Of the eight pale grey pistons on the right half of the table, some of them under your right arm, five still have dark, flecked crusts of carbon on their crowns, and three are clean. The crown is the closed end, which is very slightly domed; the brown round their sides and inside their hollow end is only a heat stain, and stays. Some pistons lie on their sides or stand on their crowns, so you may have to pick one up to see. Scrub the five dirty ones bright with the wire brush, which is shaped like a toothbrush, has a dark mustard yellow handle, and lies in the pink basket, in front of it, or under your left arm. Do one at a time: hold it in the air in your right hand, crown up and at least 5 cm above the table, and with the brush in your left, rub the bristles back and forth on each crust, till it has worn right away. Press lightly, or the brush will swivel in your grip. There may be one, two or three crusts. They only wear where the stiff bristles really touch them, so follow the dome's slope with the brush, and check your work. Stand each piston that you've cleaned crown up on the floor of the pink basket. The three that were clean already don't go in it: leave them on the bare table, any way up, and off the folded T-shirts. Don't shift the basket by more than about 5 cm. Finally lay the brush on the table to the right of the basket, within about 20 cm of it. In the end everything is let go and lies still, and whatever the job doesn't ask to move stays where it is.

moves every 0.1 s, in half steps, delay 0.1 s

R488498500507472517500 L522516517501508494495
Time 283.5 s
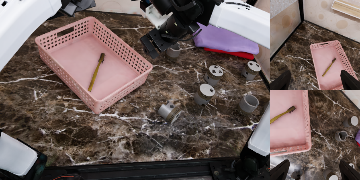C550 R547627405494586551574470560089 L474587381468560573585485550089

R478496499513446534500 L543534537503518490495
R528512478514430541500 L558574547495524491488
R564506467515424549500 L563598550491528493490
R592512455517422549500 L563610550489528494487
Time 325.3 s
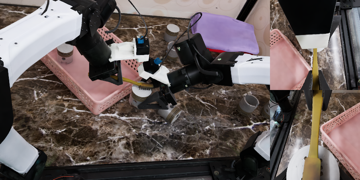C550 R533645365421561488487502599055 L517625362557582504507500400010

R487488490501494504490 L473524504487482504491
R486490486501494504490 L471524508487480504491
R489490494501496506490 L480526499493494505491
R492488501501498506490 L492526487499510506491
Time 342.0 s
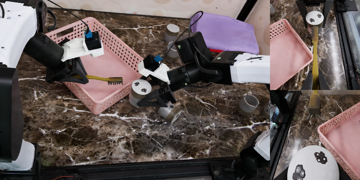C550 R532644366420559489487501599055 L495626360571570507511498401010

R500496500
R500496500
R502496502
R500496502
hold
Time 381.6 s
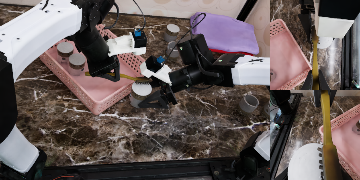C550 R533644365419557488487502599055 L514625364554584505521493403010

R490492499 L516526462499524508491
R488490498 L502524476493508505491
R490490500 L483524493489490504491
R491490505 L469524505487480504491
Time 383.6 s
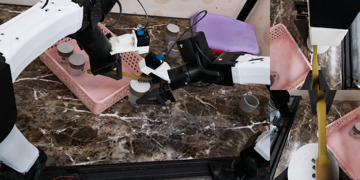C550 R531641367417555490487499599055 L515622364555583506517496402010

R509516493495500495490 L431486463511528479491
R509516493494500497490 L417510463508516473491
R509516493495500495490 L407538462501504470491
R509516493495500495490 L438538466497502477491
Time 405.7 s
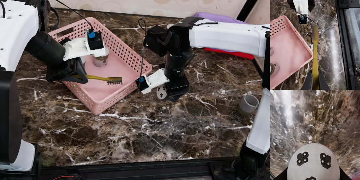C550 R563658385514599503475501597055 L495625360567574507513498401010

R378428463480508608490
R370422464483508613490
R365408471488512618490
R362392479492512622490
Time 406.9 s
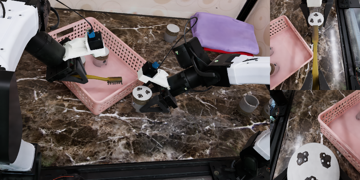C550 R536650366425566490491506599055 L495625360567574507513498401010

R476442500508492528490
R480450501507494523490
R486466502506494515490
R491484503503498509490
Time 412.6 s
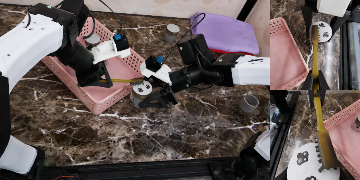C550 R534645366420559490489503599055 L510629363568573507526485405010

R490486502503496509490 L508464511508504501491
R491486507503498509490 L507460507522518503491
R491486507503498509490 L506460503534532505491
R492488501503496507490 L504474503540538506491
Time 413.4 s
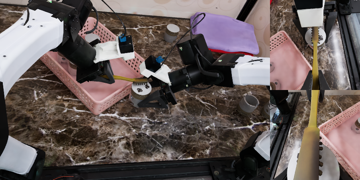C550 R533644366419558490488502599055 L511625362568573509507506400010

R494490501 L499514492506510501491
R496494501 L502504500504506501491
R498496502
hold
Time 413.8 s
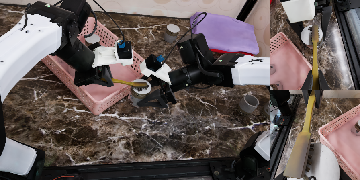C550 R532643366418556489487501599055 L511626361568573509503509400010

hold
hold
hold
hold
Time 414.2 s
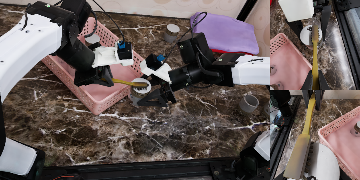C550 R532642366418556489487501599055 L511626361568573509502510401010

hold
hold
hold
hold
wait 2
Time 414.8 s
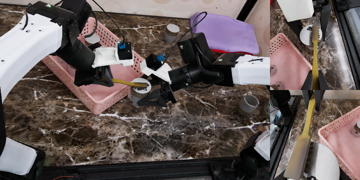C550 R532643366418556489487501599055 L511627361568573508502510401010

R498504498 L497512493494498501491
R497502493 L494526487488496502491
R497502491500498498490 L483532491486490502491
R495500491 L470534497483482504491
R495494495 L481528491489494504491
R493492495 L493522483497506508491
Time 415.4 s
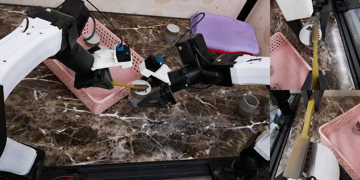C550 R533644366419557488487503599055 L511629360569572507503507400010

R493488495 L506518475500514510491
R493488495503498505490 L511518469500518510491
R493488495503498505490 L497518481493502509491
R491486495503498505490 L476518498487484508491
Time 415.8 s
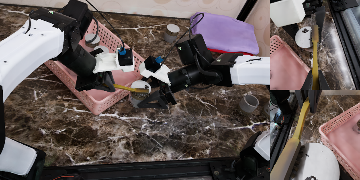C550 R533645366419558488487503599055 L513630359569572504497509400010

R493488495503498505490 L464518511485476508491
R492488497503498505490 L457518516485472508491
R494488497503498505490 L471518506493486509491
R497490495 L487518494500502512491
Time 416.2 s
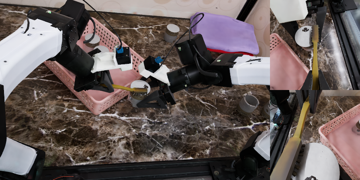C550 R532644366419558489487501599055 L511630359570571504501505400010

R497490495 L501520482502510512491
R499490496 L506520477502514512491
R498490498 L492520489496500512491
R500490502 L475522502488484510491
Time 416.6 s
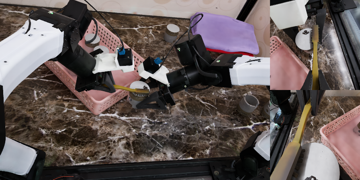C550 R532644365419558488486501599055 L513629358570571504497508400010

R498490502 L464520511486476510491
R498490502 L457522516484472510491
R498492502 L469522505490484513491
L483524493496496516491
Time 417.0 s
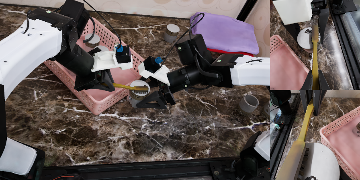C550 R532643365419557488486501599055 L512629359572569505501506400010

R503498507500502500490 L493498503506500513491
R508498513500504500490 L497470518515500510491
R506498515 L495464519500482526491
R504500511 L493464521482464540491
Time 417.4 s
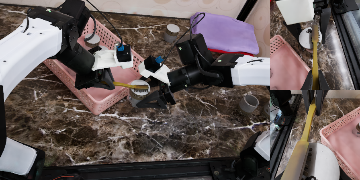C550 R531642365418556488486500599055 L512627360570571506500509400010

R505514507 L510478514476466539491
R509524505495504491490 L521494509477476533491
R511530506494504489490 L510504503482482524491
R511530506494504489490 L493506503489486517491
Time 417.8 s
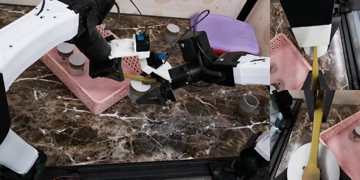C550 R531639365416553489485498599055 L518622363560580507506503400010

R509528505495504491490 L482506501492486513491
R508526503495504491490 L480506499494490511491
R508524503497504491490 L482504499494490511491
R506520501497502493490 L484502500497492510491
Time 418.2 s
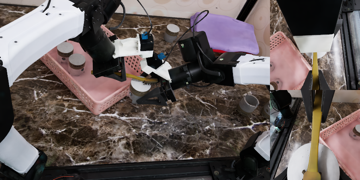C550 R531640366417554489486499599055 L518623363557582506510501400010

R506516501499502494490 L488500500497494508491
R506512501 L494500501
R504510501
R504508501
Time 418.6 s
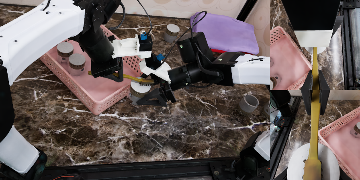C550 R532642366418556489487500599055 L517623363553584506512499401010

R502506498
R502506498
R502504498
R502504498 L502496500
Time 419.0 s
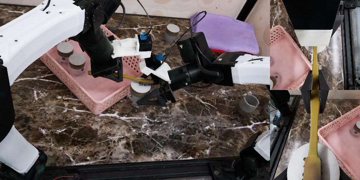C550 R532642366418556489487500599055 L516623363553585506513499401010

L502496500
hold
L502498500
L502496502
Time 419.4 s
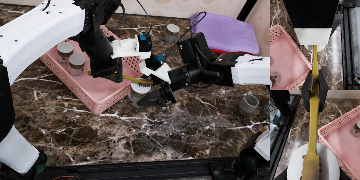C550 R532643366418556489487500599055 L516623362552585506513499401010

R499500496 L499510496496498499491
R497500491 L495522491492494501491
R494500487498496500490 L485530494488490502491
R493498483500494502490 L476536498485484504491
R492494489500496502490 L485530494493498503491
R493492495 L496526483499512506491
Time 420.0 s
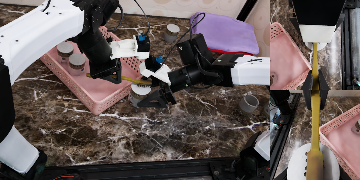C550 R533644366419557489487501599055 L515625363553585505516496401010

R494488501501500504490 L508524473501520506491
R495486505 L511522467499522506491
R494486501 L499522478493506505491
R491486495501498504490 L485522494489488504491
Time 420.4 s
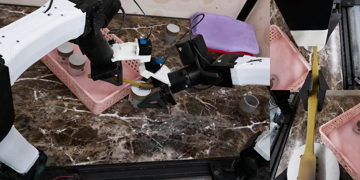C550 R533644365419558488487502599055 L517625361553585503510498401010

R487486490501496504490 L473522504487480504491
R487486490501496504490 L468522509487478504491
R489486492501496506490 L480522499493494505491
R490486497501498506490 L496524483499510506491
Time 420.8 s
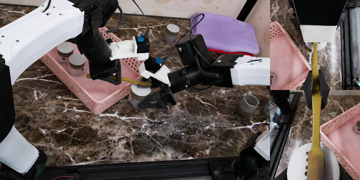C550 R533645365419558488487502599055 L515625362553585505516496401010

R493486503 L508524471499518506491
R495486505501500506490 L513524468499522506491
R492484501501498506490 L499522478495506505491
R489484494501496506490 L485522494489488504491
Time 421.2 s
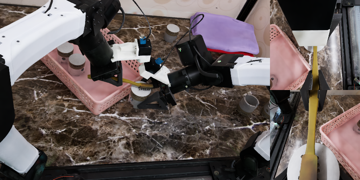C550 R533645365420558488487502599055 L517626361553585503511497401010

R487484490501494506490 L473522504487480504491
R486484488501494506490 L467524507487478504491
R489484494501496506490 L478524497491492505491
R490484499501498506490 L494524483497506508491
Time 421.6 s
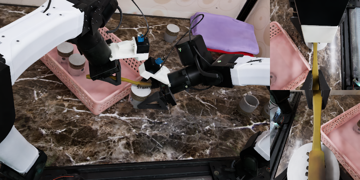C550 R533645365420558488487502599055 L515626362553585504516495401010

R493484505501500506490 L507496491506510503491
R496484512501502506490 L514470504512508498491
R496484512501502506490 L488464496513512494491
R493482507501500506490 L464464486509518491491
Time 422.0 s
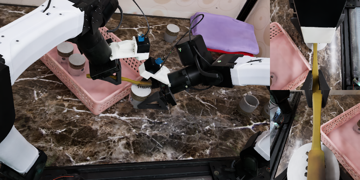C550 R533645365420558489487502599055 L516624362553584505514497401010

R491482503501500506490 L441480473506522485491
R492482501501498506490 L430484465508522477491
R492482501501498506490 L418510467502508472491
R492482501501498506490 L405538470495496469491
